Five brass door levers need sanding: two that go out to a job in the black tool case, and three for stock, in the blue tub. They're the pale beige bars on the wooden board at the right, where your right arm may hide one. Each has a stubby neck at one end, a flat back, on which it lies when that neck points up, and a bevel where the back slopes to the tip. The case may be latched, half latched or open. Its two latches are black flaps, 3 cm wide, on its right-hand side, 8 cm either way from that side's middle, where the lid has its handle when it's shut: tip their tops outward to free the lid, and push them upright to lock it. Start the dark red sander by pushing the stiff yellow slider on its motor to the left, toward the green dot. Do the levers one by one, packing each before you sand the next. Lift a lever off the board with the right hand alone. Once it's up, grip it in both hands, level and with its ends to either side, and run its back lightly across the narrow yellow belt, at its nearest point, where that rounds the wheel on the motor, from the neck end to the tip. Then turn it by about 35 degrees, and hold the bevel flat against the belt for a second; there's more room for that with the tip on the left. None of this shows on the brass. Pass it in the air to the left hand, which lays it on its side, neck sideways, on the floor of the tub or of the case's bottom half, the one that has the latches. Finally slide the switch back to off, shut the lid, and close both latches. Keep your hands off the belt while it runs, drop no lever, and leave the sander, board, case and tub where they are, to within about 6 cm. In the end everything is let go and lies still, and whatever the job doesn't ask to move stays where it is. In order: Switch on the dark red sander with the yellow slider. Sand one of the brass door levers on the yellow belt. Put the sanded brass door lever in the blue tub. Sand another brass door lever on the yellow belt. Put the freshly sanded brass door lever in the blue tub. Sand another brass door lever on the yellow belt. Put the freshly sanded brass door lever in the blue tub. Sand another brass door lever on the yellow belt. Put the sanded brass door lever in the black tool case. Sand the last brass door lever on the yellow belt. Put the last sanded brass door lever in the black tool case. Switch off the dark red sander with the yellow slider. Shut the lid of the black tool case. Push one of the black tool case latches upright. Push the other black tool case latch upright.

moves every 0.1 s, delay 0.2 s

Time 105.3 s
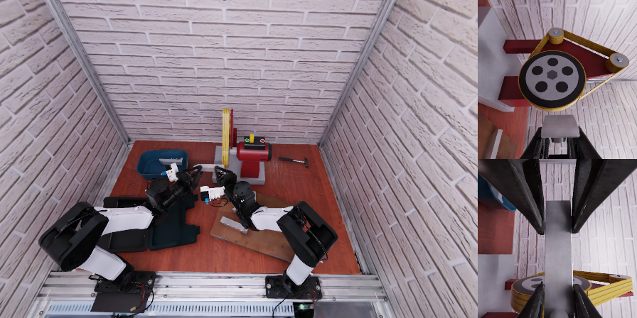C550 R486665378446503584498400501027 L473668379559499580501400499027

hold
hold
hold
hold
hold
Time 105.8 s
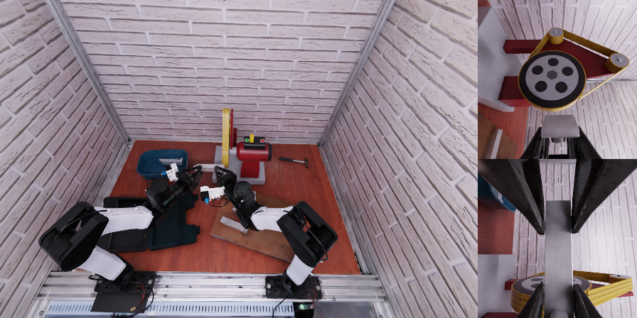C550 R486665378446502584498400501027 L473668379559499580501400499027

hold
hold
hold
hold
hold
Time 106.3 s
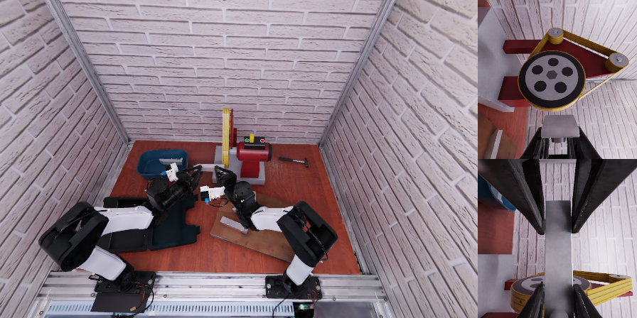C550 R486665378446502584498400501027 L473668379559499580501400498027

hold
hold
hold
hold
hold
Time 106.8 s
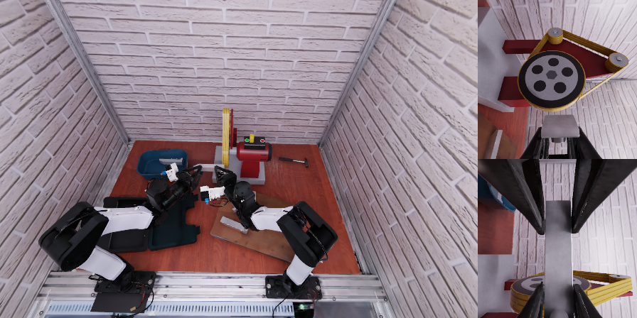C550 R486665378446502584498400501027 L473668379559499580501400498027

hold
hold
hold
hold
hold
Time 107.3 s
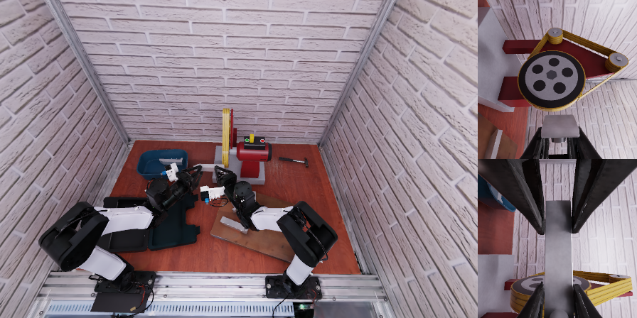C550 R486665378446502584498400501027 L473668379559499580501400498027

R500500503 L500500504
R500500507 L499500507
R499500510 L500500511
R498499513 L500499513
R498498516 L500497516
R498497516 L500497516
